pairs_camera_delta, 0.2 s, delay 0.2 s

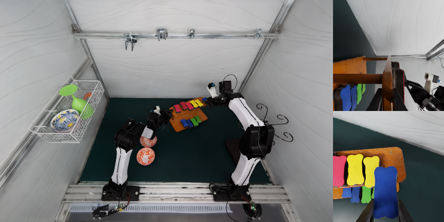R 291 -61 921, -23 2 97, 94 -27 23, 30. L 37 3 973, 68 -54 49, 4 -64 -76, 13. Camera 875, 0 -66 -75

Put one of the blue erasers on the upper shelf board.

R: position x=+10 y=-24 z=+41 rotation rx=-0.6 ry=-0.1 rz=-0.4 grip=-6 | L: position x=+0 y=+0 z=+0 rotation rx=+0.0 ry=+0.1 rz=+0.1 grip=-8
